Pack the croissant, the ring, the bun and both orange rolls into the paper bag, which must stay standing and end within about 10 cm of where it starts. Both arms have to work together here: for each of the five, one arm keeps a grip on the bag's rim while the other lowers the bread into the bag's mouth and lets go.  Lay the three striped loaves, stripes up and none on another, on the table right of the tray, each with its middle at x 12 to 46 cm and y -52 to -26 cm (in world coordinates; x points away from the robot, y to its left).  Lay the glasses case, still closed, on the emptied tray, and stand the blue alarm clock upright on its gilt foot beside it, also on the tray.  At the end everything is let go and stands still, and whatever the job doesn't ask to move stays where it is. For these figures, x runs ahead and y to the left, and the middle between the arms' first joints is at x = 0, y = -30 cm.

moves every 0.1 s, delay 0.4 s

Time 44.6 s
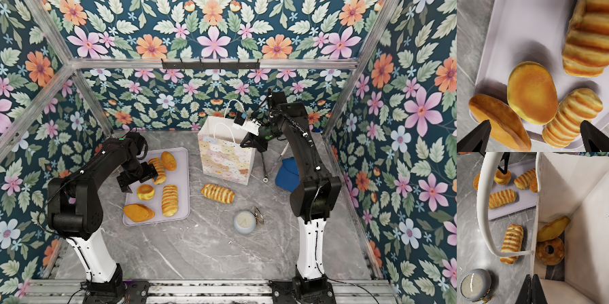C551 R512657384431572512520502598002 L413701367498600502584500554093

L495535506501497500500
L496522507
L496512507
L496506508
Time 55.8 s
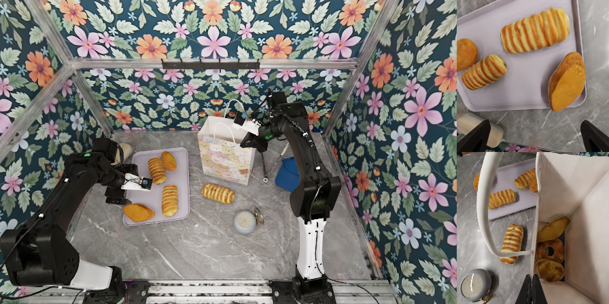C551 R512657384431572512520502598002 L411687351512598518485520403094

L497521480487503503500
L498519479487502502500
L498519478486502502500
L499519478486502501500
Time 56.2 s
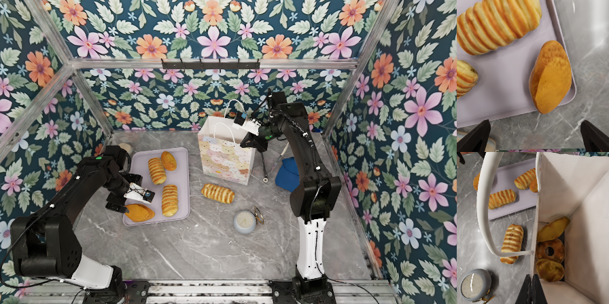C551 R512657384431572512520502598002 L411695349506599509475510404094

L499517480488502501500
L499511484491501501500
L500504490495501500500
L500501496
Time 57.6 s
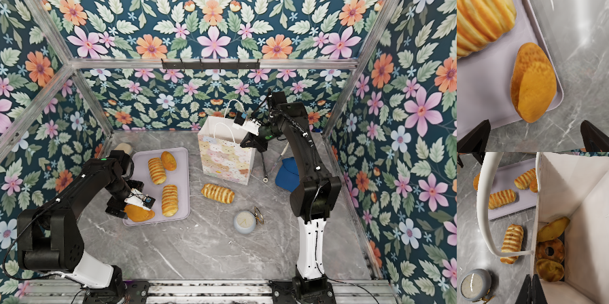C551 R512657384431572512520502598002 L410700344503600498472499404094

L502528507503498500500
L501516508504498500500
L501508508504498500500
L501502508504498500500
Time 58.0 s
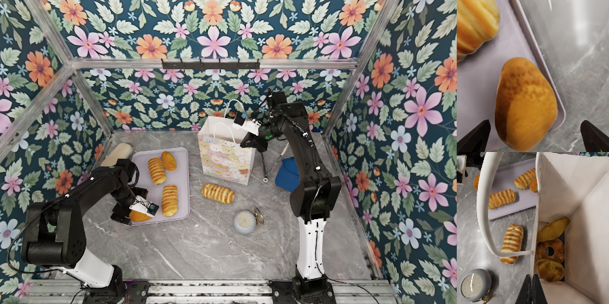C551 R512657384431572512520502598002 L411713341503600495471496404094

L501500507504498500500
L501500505503498500500
L501500504
L501500503
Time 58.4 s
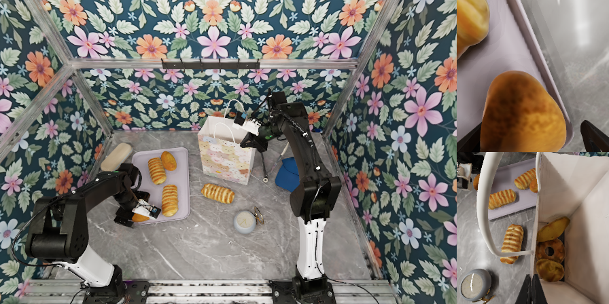C551 R512657384431572512520502598002 L411717342503600496471497404094

L501500502
hold
hold
hold
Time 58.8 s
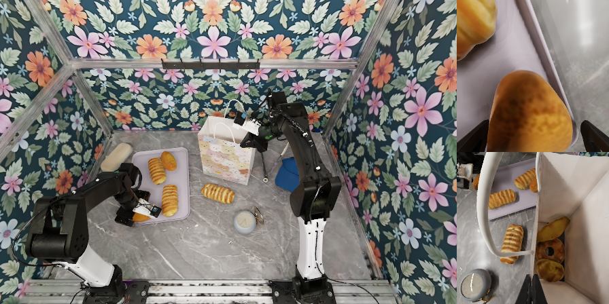C551 R512657384431572512520502598002 L411717343503600497472498404094

hold
hold
L500498500500500500460
L500498500500500500460
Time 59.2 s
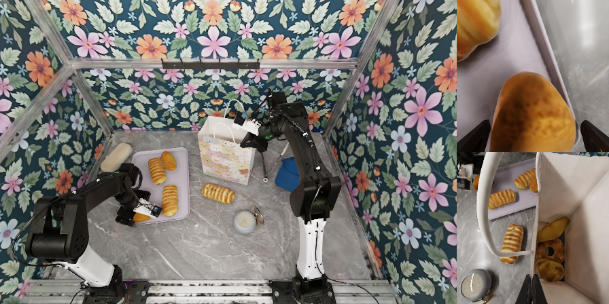C551 R512657384431572512520502598002 L411717343503600498473499404094

L500498500500500500460
L500498500500500500460
L500498500500500500460
L500498500500500500460
L502483496498499498490
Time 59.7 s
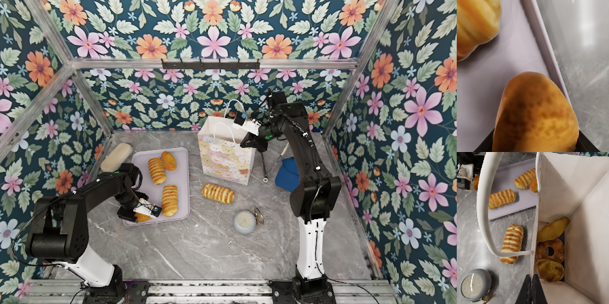C551 R512657384431572512520502598002 L411717343503600498473499404060

L505468492497497496490
L506442502505490490490
L507424512514484485490
L511420530519480480490
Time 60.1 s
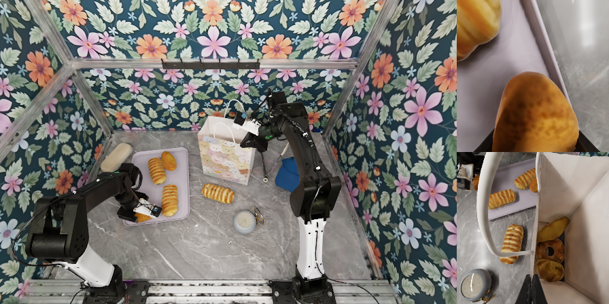C551 R512657384431572512520502598002 L411717343503600498473499404060

L516424544520478476490
L524439558517480473490
L528450567516482471490
L530456573514485469490
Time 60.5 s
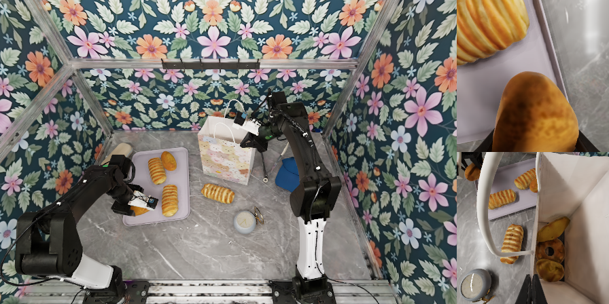C551 R512657384431572512520502598002 L412700345511599508482510402060

L530455578514486468490
L532448580515489467490
L533441579516491466490
L535435575516494464490
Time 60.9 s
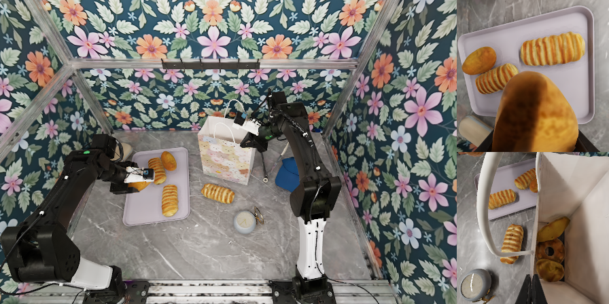C551 R512657384431572512520502598002 L420678363532590530508529405060

L537432572515497462490
L539427566513502460490
L540424562512505459490
L543424554510509460490
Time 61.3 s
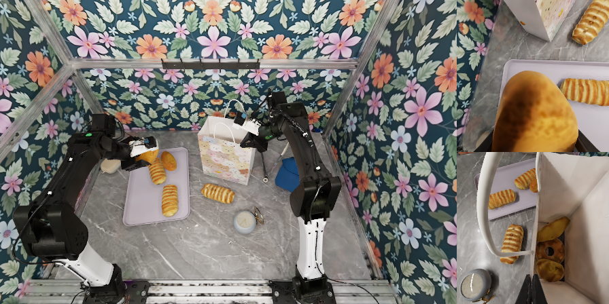C551 R512657384431572512520502598002 L427666382549576543527533410060

L546427547508513462490
L561441536503515467490
L573455527499517472490
L584473515494517477490
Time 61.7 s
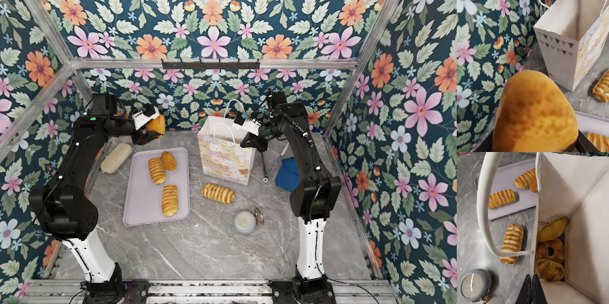C551 R512657384431572512520502598002 L438647401570550550542528414060

L588482508493516481490
L582494502493514486490
L575499500496512489490
L549512503499507495490
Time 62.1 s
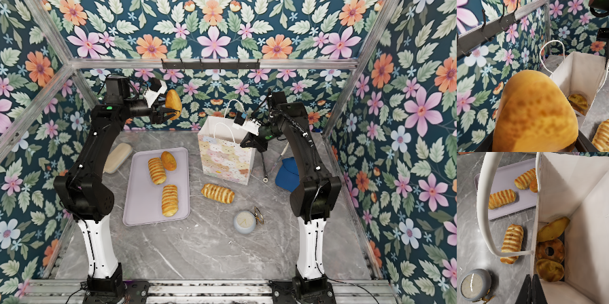C551 R512657384431572512520502598002 L457633411588526540538514409060

L526523507501503499490
L508530510503501502490
L498537513504499504490
L497533511506499505490
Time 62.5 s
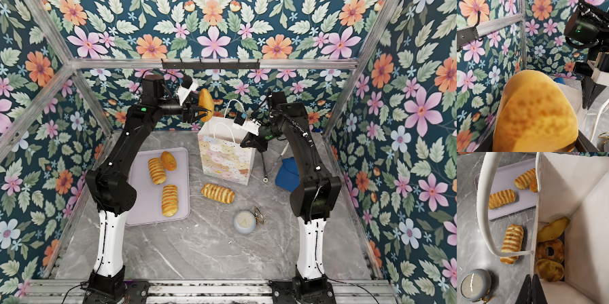C551 R512657384431572512520502598002 L485633408595519523524497403060

L497527509507499505490
L497510508510499502490
L498500507510499501490
L498493507511499500490
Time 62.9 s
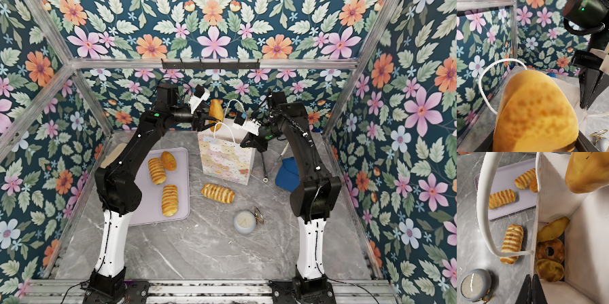C551 R512657384431572512520502598002 L491647407595525517521489403060

L498492506509499500490
L498491506509499500490
L498491506508499500490
L498491505508499499490
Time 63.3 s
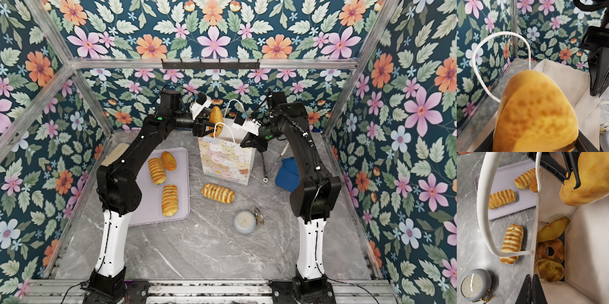C551 R512657384431572512520502598002 L491652408595527518521490403060

L499491504507500499490
L499492503505500499490
L499491501504500499490
L498492501
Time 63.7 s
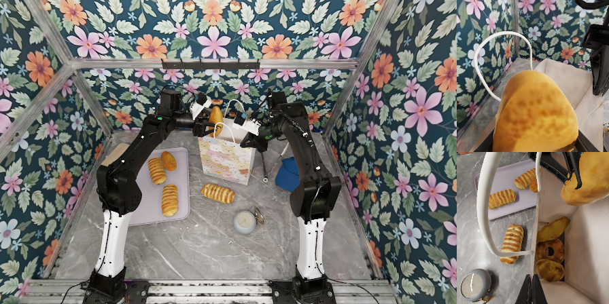C551 R512657384431572512520502598002 L491652408594527519521493403060

L498493500
L499494500
L499495499
L500495498
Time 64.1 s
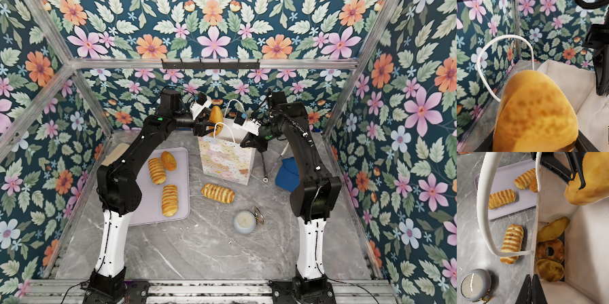C551 R512657384431572512520502598002 L491652409595526520521497402060

L500495498
L500495498
L500496498
L500496499
L500498499
hold
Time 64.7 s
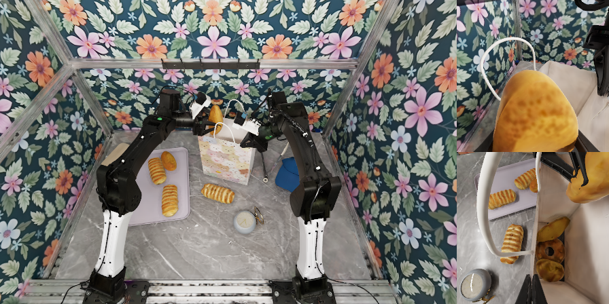C551 R512657384431572512520502598002 L490651409595525520522498402060

hold
L501502500
hold
hold
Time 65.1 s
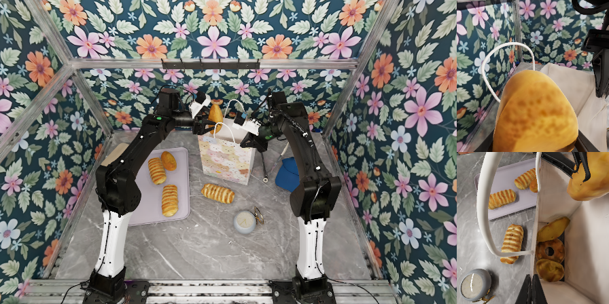C551 R512657384431572512520502598002 L490650409595525521522499402060

L500503500
L500503500
L500503500
L500503500499500500532
L500502500499500500531
L500502500499500500527
L500502500
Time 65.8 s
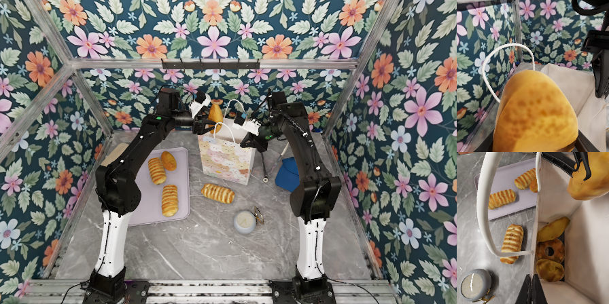C551 R512657384431572512520502598002 L490649409595525521522498402060

L500502500
L500502500
L500502500
L488498495497501501500
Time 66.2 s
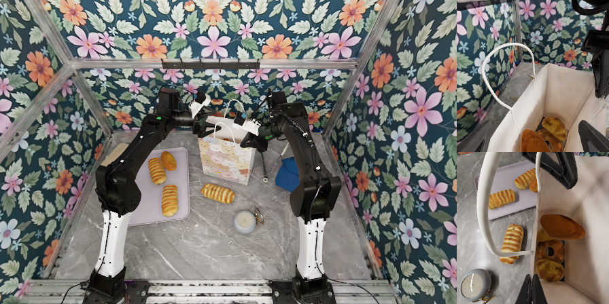C551 R512657384431572512520502598002 L490649409595525521522498402089

L476494491496501501500
L452491488491495503500
L434486486489490504500
L427493483483483506500
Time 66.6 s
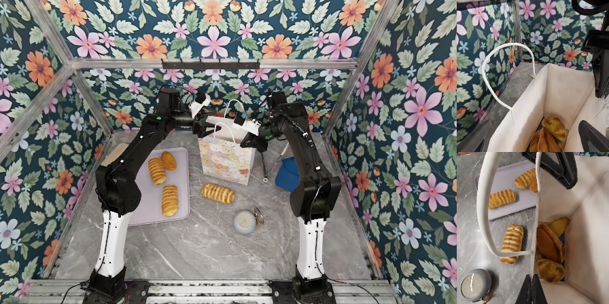C551 R512657384431572512520502598002 L490650409595525520522497402090

L430504483479479508500
L451529489474476510500
L468548498470474511500
L479562502467472512500
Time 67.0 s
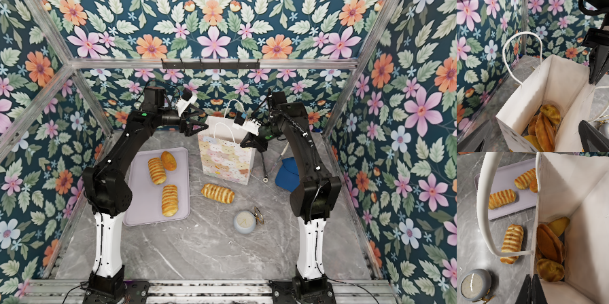C551 R512657384431572512520502598002 L471645408591530527532489406090

L481565504467471512500
L478562501469469513500
L475558499471467514500
L470556495473466515500
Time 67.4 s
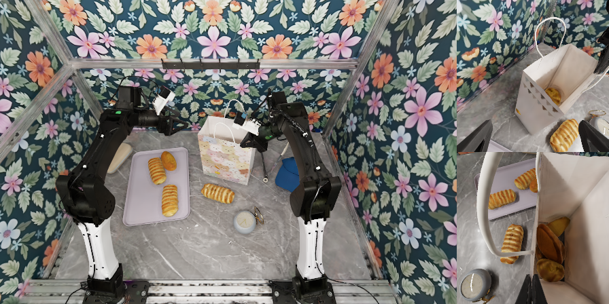C551 R512657384431572512520502598002 L457648406582543539552476418090

L468551492475465515500
L464547488478464516500
L462544485480464517500
L460542481481463519505
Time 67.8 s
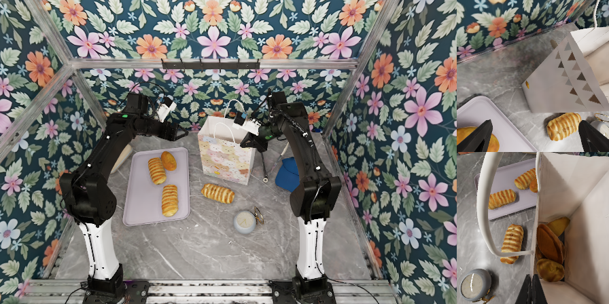C551 R512657384431572512520502598002 L451666406560567544578464449090

L459540478481462520505
L465540482482462522500
L470540486483462523500
L481542495485464525500
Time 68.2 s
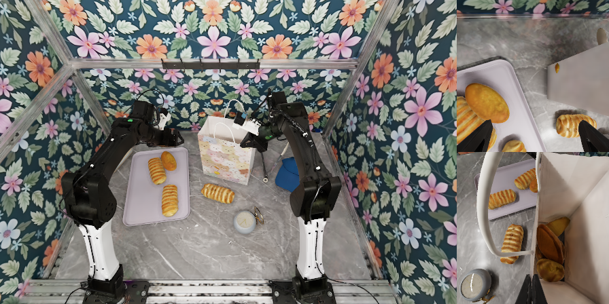C551 R512657384431572512520502598002 L442678403535583545594470484092

L488548503487466527500
L491552503489470526500
L491550498490473526500
L490538495493479522500
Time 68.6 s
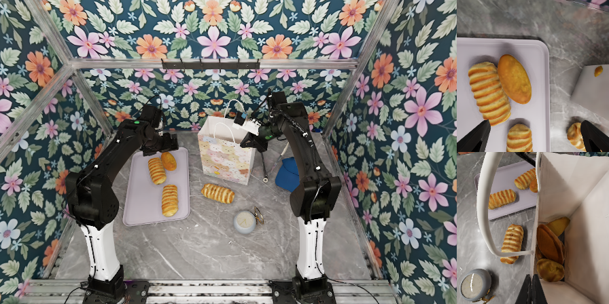C551 R512657384431572512520502598002 L436683401505591541597486518094

L490528496495484519500
L488522493495489515500
L487519492495493512500
L487519491494496510500
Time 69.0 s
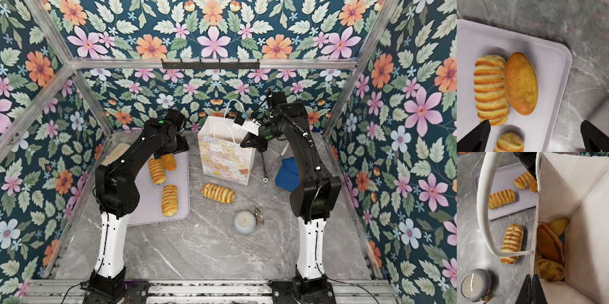C551 R512657384431572512520502598002 L439694404480592535591504541094

L489520491494497509500
L490520492494498509500
L490521491493498509500
L492520492493499508500
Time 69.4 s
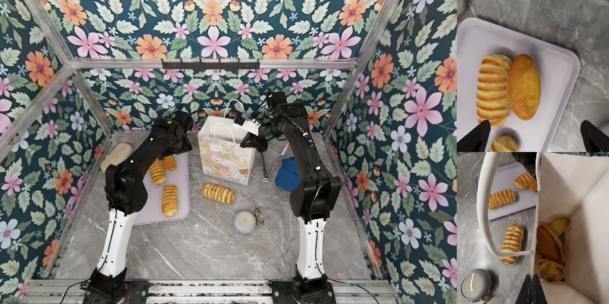C551 R512657384431572512520502598002 L438694405473590534588508548094

L495518493494499506500
L498511495497500503500
L499502498
L500497500
